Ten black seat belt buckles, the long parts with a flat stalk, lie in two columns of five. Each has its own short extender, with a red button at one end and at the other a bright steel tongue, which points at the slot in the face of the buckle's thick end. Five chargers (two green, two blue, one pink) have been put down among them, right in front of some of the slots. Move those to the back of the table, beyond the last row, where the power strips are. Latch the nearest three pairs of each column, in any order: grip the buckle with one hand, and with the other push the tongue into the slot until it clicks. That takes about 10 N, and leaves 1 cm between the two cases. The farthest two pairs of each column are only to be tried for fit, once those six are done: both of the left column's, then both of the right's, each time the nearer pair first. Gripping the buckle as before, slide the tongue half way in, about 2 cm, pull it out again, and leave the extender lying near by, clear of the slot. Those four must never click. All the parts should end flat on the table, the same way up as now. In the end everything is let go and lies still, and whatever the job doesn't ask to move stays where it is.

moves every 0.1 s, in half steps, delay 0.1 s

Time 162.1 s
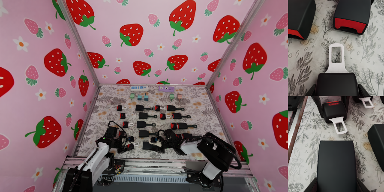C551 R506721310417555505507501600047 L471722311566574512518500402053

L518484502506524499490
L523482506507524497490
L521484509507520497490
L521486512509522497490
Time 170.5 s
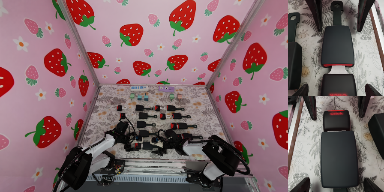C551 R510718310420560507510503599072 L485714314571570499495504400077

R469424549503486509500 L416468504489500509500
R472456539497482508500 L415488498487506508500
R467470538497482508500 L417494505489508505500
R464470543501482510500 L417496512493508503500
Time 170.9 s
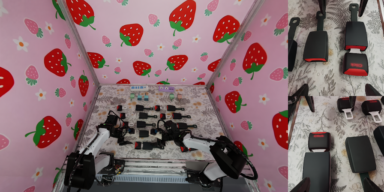C551 R507709320420560507510501599072 L473707322571570504503504400077

R468464529503484514500 L443496498496512502500
R467464531504482515494 L446492502499512502494
R466468533506482516494 L445492504499510502494
R463470538506482516500 L436494513494504501500
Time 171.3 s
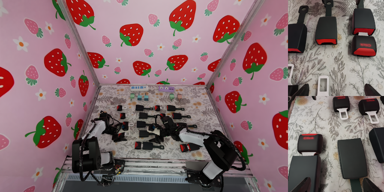C551 R504711326421561503506504600067 L461708328572570505504503400072

R466468533506484516500 L445496507493506503500
R471470522506484516500 L457504496493508503500
R474472514506486516500 L467510488491508503500
R476476511506486516500 L471516483489506505500
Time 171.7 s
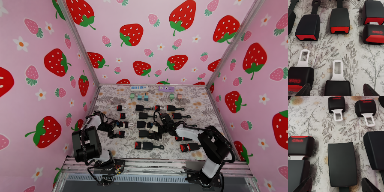C551 R502712330421561501504504600067 L455708332572568508505505400072

R477474509506488516500 L475514483488504504500
R478470512507488519500 L474512485489504505500
R477466513507488519500 L474512488489504505500
R476466515508488520500 L476512489491504506500
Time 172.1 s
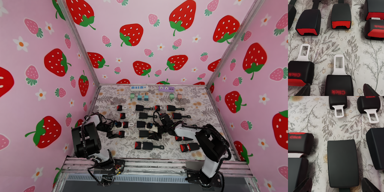C551 R502715330421562498502505600067 L452711333574567507506504400072

R473464516509488518500 L476512489490504508500
R474464514509488518500 L477512487490504508500
R474460514509490518500 L480508487490504508500
R476460511509490518500 L485506483490504508500
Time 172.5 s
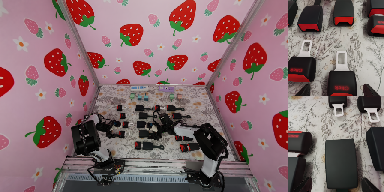C551 R502716331421561498501505600067 L451712334574567508507504400072

R479458510508490517500 L486502481490506508500
R479458510508490517500 L486502481490506508500
R479458510507492519500 L487502479490506508500
R481466507506492516500 L487502479488504507500
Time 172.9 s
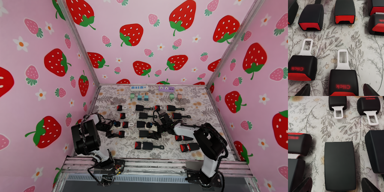C551 R501715332420560497499504600067 L450712335573568508507505400072

R486476503504494512500 L491502477488504504500
R492484502503496507500 L496500481489504502500
R496492502 L501500484491502499500
L502498489
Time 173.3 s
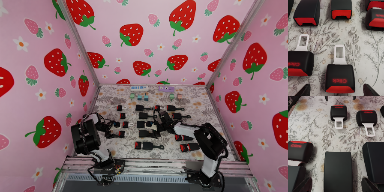C551 R499711332417555496496502600067 L449713333571570505505502400072

L503498495
hold
hold
hold
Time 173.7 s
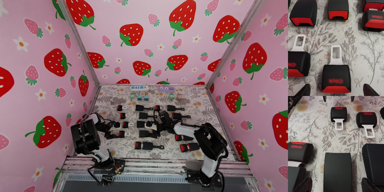C551 R499711332416555496496502600067 L449713332571570503504500400072

hold
R502516501 L516508501
R502530504 L531514501
R503530502 L529514503
R503536499 L521522504
R503532495 L509524511507496500500
R504534493 L508528510508496498500
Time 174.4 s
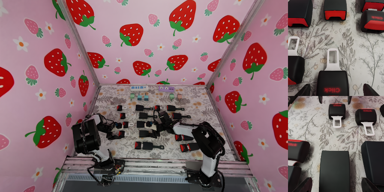C551 R498714334416554496496501600067 L451715331571570501503498400072

R506536492 L509528508506498499500
R506532492 L508522510
R506528492 L508518510
R507528490 L507518507
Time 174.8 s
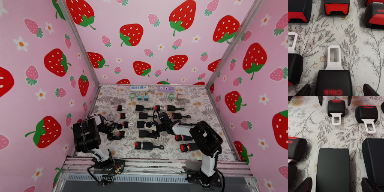C551 R498716334416554496496500600067 L451719331570571502504499400072

R507530490 L509522504
R508532488 L508522503
R507528490 L508518503
R508522488 L509510504
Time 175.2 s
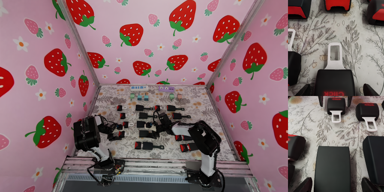C551 R498718334416554497496500600067 L451722331570571502504499400072

R507518490 L509506504
R507518490 L508504503
R508518488 L508504503
R508518488 L509502501
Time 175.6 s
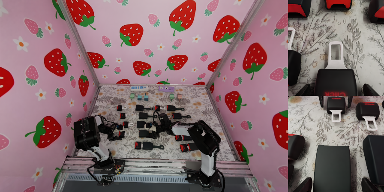C551 R498719334416554497496500600067 L451722332570571503504500400072

R507516490 L509502501
R503510495 L506500502
R501506498 L503500502
hold
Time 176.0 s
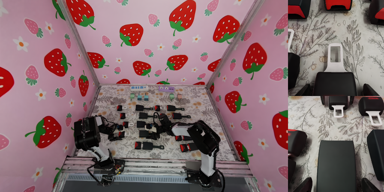C551 R499721333416555496496502600067 L452723332571570504504501400072

hold
hold
hold
R500500500500502500469 L500500500500500500468
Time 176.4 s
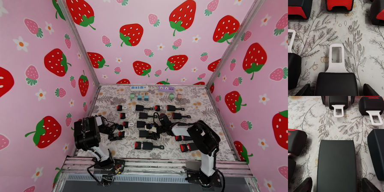C551 R499721333416555496496502600067 L452723332571570504505501400072

R500500500500502500469 L500500500500500500468
R500500500500502500484 L500500500500500500484
R502500501500502500490 L500500500500500500489
R502500501500502500490 L500500500500500500488
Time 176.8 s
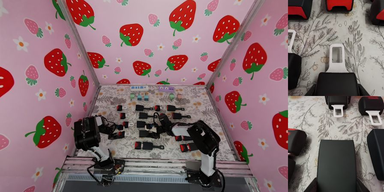C551 R499721333416555496496501600047 L452723332571570504505501400053

R502500501500502500490 L500500500498500499489
L517488499
L534476499499500502490
L549478499
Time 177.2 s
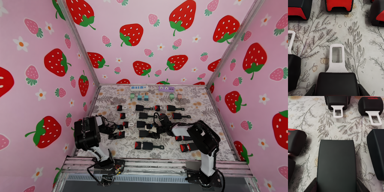C551 R499721333416554497496501600047 L454723332571570503504500400053

L550482504
L542490509503494502490
L534496513504492501490
L522494517506492499490
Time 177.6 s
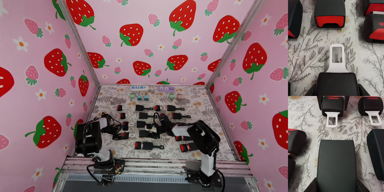C551 R499721333416554497497501600047 L463722329570572499501498400053

L518494519507492500490
L518492519507494500490
L521492516507496500490
L518492517508496498490
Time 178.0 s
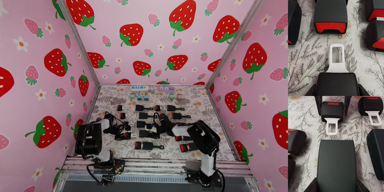C551 R499721333416554497497501600047 L465722330569572500503497400053

L515494517510496499490
L516494516510496499490
L511492517510498499490
L506492516510498499490
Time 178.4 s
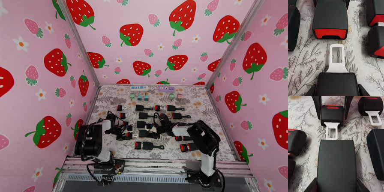C551 R499721333416554497497501600047 L468722330569572500503497400053

L501492517509498501490
L499492516509498501490
L500492514507498500490
L500492514509498501490
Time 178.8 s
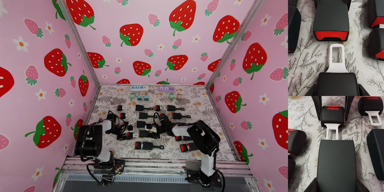C551 R499721333416554497497501600047 L469722330569572501504497400053

L498492513509500501490
L499494512507500500490
L498498506
L499500504
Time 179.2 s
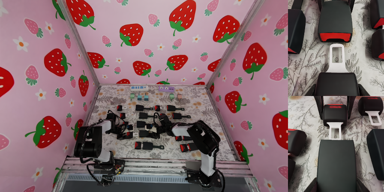C551 R499721333416554497497501600047 L469722331569572503505500400053

hold
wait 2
L501504503
L502506504
L502510501499502502490
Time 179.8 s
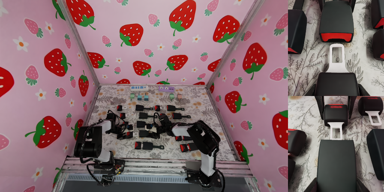C551 R499721333416554497497501600047 L469722332569572504505501400053

L504514498
L506516494
L509514494
L510512492493500503490
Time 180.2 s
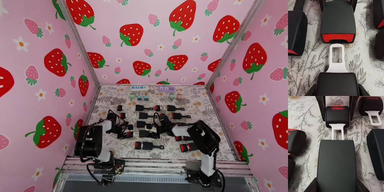C551 R499721333416554497497501600047 L469722333569572504503503400053

L511512491493498503490
L513512492493498503490
L513512492493498503490
L515510496496498499490
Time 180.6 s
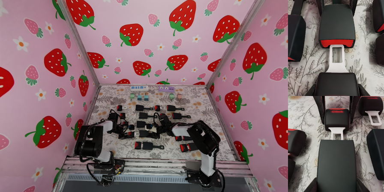C551 R499721333416554497497501600047 L472722332569572503502502400053

L515508496497496498490
L512508496495496497490
L515506496
L517504497
